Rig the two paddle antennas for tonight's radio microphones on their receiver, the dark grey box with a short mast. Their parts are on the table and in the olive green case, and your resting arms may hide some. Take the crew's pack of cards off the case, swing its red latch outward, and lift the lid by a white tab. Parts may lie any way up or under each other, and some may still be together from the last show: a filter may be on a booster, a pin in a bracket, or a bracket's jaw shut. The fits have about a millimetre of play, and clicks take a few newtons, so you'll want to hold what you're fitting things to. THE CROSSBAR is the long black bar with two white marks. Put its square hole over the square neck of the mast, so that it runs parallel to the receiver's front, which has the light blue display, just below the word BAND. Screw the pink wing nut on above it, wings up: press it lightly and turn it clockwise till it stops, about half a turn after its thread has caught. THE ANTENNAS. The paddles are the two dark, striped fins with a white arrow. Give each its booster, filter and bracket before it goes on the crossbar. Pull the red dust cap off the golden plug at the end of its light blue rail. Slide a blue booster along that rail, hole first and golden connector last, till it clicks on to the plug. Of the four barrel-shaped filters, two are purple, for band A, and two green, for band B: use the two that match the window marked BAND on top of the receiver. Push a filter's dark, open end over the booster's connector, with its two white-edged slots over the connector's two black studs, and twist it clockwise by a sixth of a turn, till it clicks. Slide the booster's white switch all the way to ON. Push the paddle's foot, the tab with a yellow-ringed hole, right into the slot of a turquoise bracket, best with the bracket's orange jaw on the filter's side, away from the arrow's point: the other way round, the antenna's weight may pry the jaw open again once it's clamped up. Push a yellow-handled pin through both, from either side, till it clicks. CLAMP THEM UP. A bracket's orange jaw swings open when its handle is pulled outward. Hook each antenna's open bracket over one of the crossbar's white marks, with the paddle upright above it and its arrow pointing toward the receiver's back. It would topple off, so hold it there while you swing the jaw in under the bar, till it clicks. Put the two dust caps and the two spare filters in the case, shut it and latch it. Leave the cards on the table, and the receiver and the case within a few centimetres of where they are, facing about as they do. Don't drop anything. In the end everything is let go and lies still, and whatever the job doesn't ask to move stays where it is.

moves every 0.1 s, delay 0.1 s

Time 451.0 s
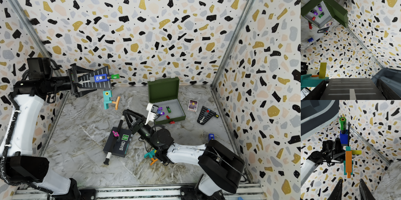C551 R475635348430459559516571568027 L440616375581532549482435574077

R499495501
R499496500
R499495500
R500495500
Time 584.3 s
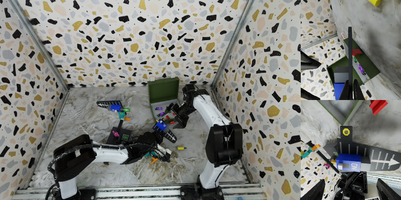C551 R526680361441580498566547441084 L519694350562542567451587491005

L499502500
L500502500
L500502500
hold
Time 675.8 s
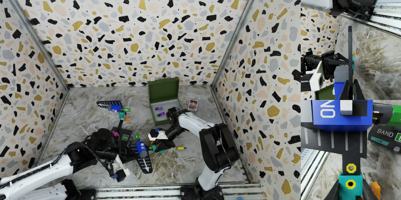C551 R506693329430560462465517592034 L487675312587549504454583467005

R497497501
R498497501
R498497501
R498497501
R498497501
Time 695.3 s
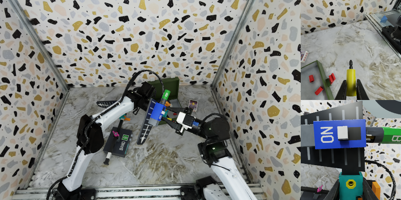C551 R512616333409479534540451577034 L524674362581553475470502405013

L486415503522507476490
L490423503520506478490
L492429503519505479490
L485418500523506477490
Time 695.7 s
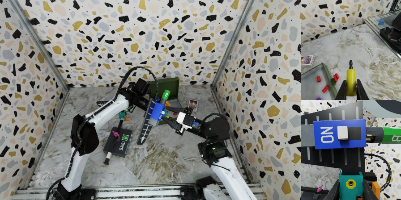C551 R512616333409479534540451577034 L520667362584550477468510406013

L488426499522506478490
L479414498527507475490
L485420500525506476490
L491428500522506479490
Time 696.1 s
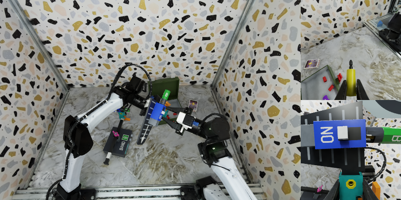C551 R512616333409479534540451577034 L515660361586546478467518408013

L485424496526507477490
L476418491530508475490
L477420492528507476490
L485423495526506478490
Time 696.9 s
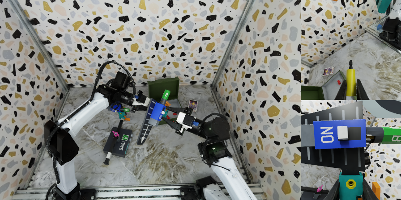C551 R512616333409479534540451577034 L505645357591536481466542416013

L483430485529506479490
L477430478532507478490
L478432480530506479490
L480423474535507477490
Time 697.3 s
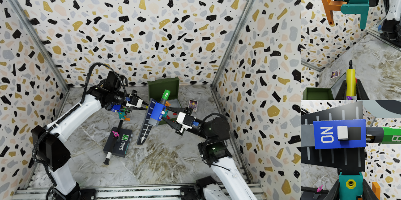C551 R512616333409479534540451577034 L500639354593531483468554422013

L482425467537508477490
L490437469531507480490
L497442476527505483490
L502448483522504485490
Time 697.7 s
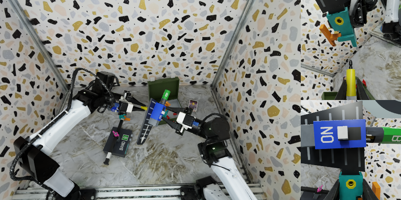C551 R512616333409479534540451577034 L496630347596525485472569434013

L504455486519504487490
L504457487517503488490
L503455488516502488490
L502455488516501488490
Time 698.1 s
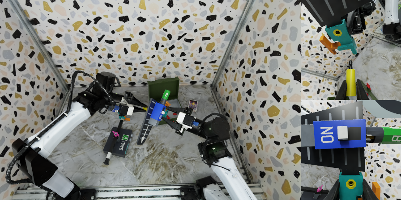C551 R512616333409479534540451577034 L498628345596523483472573438013

L499456491515500488490
L497455493515500489490
L496455494515500489490
L496455494515500489490
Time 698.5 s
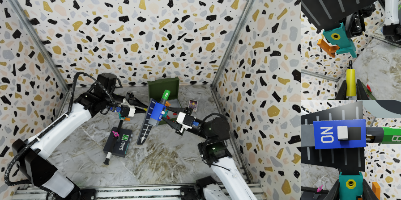C551 R512616333409479534540451577034 L499628343596523483472573438013

L496455494515501489490
L496455493515501489490
L496457494515501489490
L497464496513501490490
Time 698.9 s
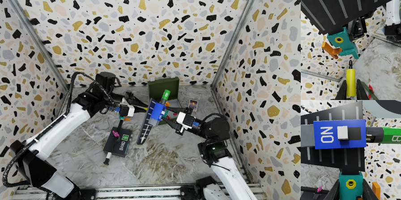C551 R512616333409479534540451577034 L499625343596521484474576441013

L499477498509501493490
L501490501504501496490
L501499503
L501502503
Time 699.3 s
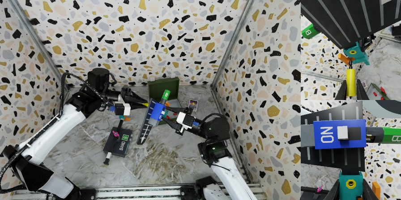C551 R512616333409479534540451577034 L498616341598515485479584449013

L501504502
L502505502
L501505502
L501505502
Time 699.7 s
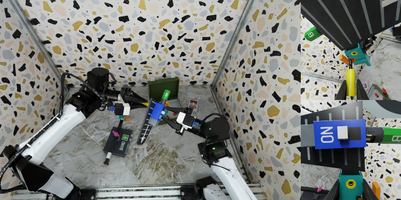C551 R512616333409479534540451577034 L498616341598514485480584450013

L501505502
L501505502
L501505502
L500503501
L500502500
L500502500
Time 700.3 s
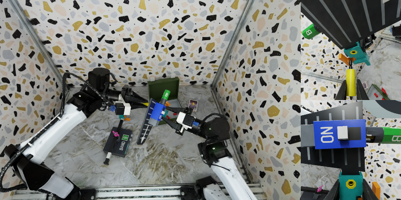C551 R512616333409479534540451577034 L499617342598515485479584449013

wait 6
L500502498501494503490
L500503496503489506490
L501503495504486508490
L501498491505485507490
L499495494506489505490
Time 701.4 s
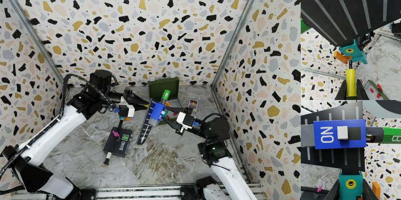C551 R512616333409479534540451577034 L500619341597521491478582447013

L499495497505492503490
L501496500504494501490
L503494498504496500490
L502493497504497499490
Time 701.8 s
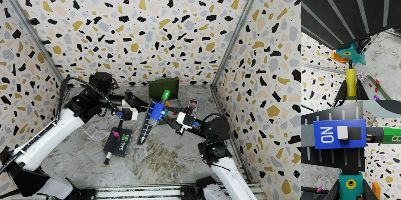C551 R512616333409479534540451577034 L501620339597525498478582447013

L500492498504498499490
L498492500504498498490
L498491499504498498490
L498491499504498498490
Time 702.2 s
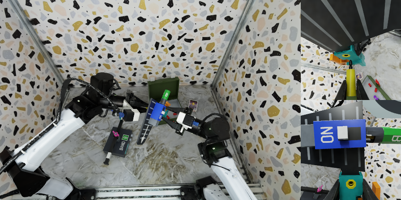C551 R512616333409479534540451577034 L501620339597525498477582447013

L498491499504498498490
L498491499504498498490
L499492498503499498490
L500494499
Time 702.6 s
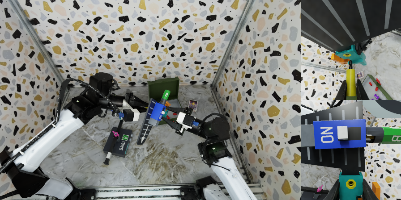C551 R512616333409479534540451577034 L501619339597525500479583448013

L500497500
hold
hold
hold
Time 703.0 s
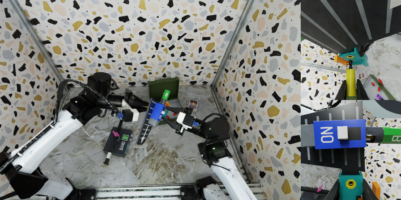C551 R512616333409479534540451577034 L501617339597524501480584449013

L500499498
L500498496
L500498496
L500498496
L500498497
L501498497
L502498497
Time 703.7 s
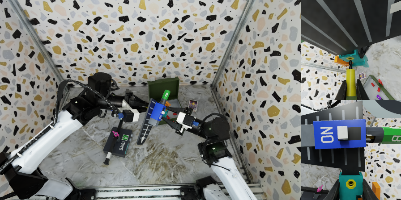C551 R512616333409479534540451577034 L501617338597524501480584449013

L502498497
L502498497
L502498498
L503497497
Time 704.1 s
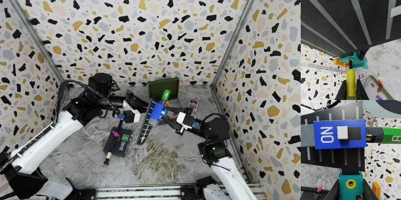C551 R512616333409479534540451577034 L502617338597524501480583449013

L504497496
L503498496
L502498497
L501499497
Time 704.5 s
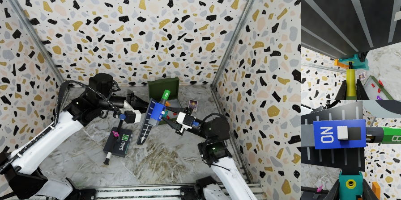C551 R512616333409479534540451577034 L503617337597524501480584449013

L501499498
L501499498
L500499498
L500499498
L500499498
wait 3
R499501501 L502499497500502500490
R499502501499500500490 L504499494
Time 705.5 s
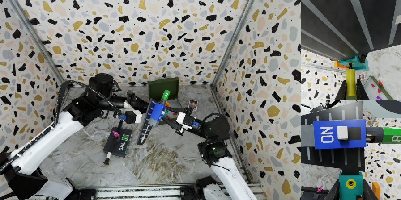C551 R512616333408479534540451577034 L503617337597524501480584449013

R499503503 L506499492500503499490
R500504504 L508499491500504499490
R500504504 L507499492500504499490
R500505505497501500490 L508498490500505498490
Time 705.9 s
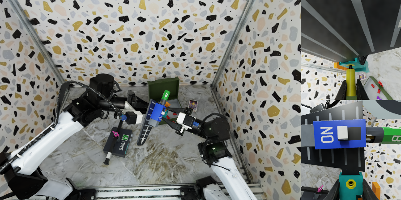C551 R512616333408479533539450577034 L504617336597524501480584449013

R500506506497502500490 L508498490499506498490
R500506507496502500490 L508499491499506498490
R500507507496502500490 L510498489500506498490
R500508508496502499490 L511498487500507498490
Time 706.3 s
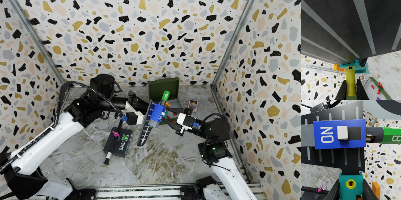C551 R511616332408479532539450577034 L505616335597524500479584449013

R500507508496503499490 L510499489500507498490
R500507508496502499490 L509499491499506498490
R500507509496502499490 L508500492499506498490
R500508509496503499490 L508500492499506498490
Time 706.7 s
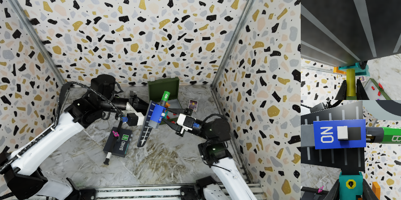C551 R511616331408478532539449577034 L505616334597524500479584449013

R499507508496502499490 L508500492500506498490
R500507508496502499490 L508500492500506498490
R501507509496503500490 L508500492500506498490
R500507508496502500490 L508500492500506498490
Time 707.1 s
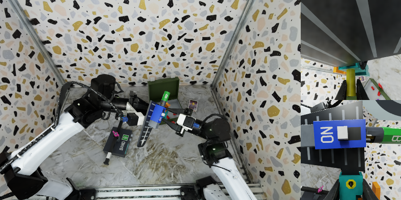C551 R511616332408479532539449577034 L505616334597524500479583449013

R500507508496502500490 L507499491500506498490
R500507508496502500490 L507499491500506498490
R500507508496502500490 L507499491500506498490
R500507508496502500490 L507499491500506498490
R500507508496502500490 L507499491500506498490
R500507508496502500490 L507499491500506498490
R500507508496502500490 L507499491500506498490
R500507508496502500490 L507500491500506498490
R500507508496502500490 L507499491500506498490
R500505506497501500490 L505500494500505499490
R499504504 L503500496500503499490
R499502501499500500490 L502500498500502500490
R499501500500500500490 L500501500500500500490
L500501500500500500514
L500501500500500500513
L500501500500501500511
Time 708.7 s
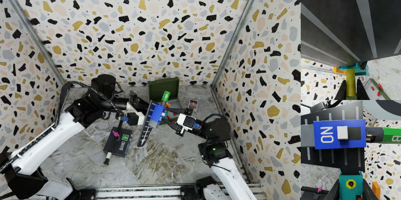C551 R512616332408479533539450577034 L506616333597524499479583449019

R499498498 L498501505
R500497496 L497501508
R500496495 L498501507
R500496495 L498501507
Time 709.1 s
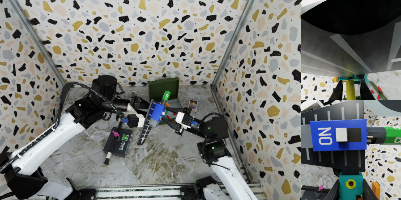C551 R511618334408480534539452578034 L506616332597524496478583449024

R500497496 L498501506
R500498497 L499501504
R500498498 L500501503
L500501502
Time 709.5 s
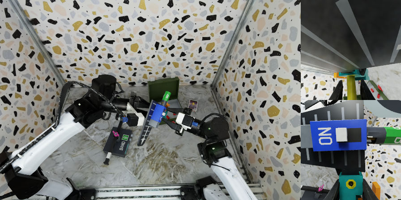C551 R511617333408480533539451578034 L506616333597524497478583449024

hold
hold
hold
hold
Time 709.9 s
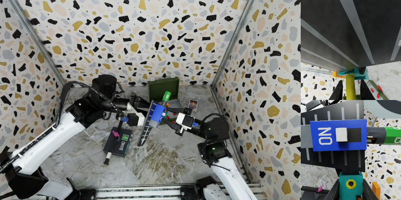C551 R511617333408479533539450577034 L506616333597524497478583448024

hold
hold
L490497500
L479495500
L469494501497498500526
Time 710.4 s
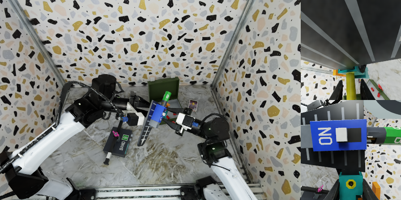C551 R511617333408479533539450577034 L505617335597524499479583449024

L462491497493498500526
R508503507503505498490 L471493494488496499514
R516505513507510497490 L482499495482495499500
R524508519510515495490 L495507498477493499500
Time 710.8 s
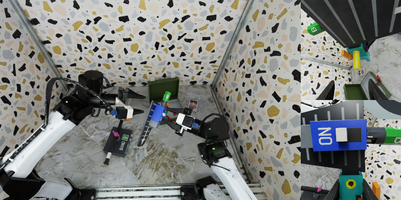C551 R512617333408479534540448576034 L495613339597524506484581444050

R529510523512518494490 L501513502473491499500
R529510522513519493490 L502514507473488499500
R529509521513520492490 L503509509474487497500
R529508523514521492490 L504507510475486497500
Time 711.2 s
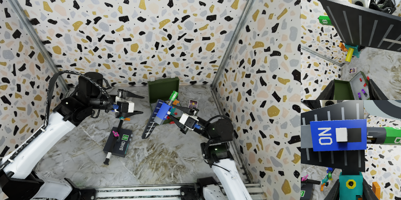C551 R520620339414480547549438562034 L495616341596525510490567426050

R529507526514522493490 L505507511475486496500
R526510532513523494490 L506508511476486496500
R523510536513523494490 L507510512475486497500
R517510541513525495490 L508512513475486497500
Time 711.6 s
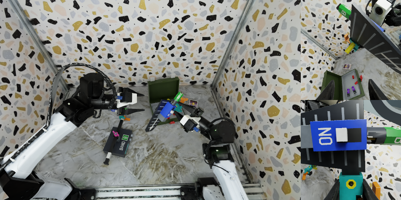C551 R527623345423478560554427543034 L495618345595526518503549413050

R513511544513526497490 L509512514476486497500
R509506532511520498490 L508509510482490497500
R507503527511519499490 L510508510484491497500
R506495521513518499490 L512506509486492497500
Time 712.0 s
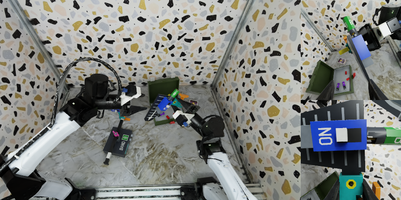C551 R528631358434479572557423529034 L496621348592530524515530406050

R503496520512517500490 L514505509487492497500
R505499517510515500490 L513502507490493497500
R508494510508512501490 L512497505495495496500
R509488504508508501490 L513495504498497496500
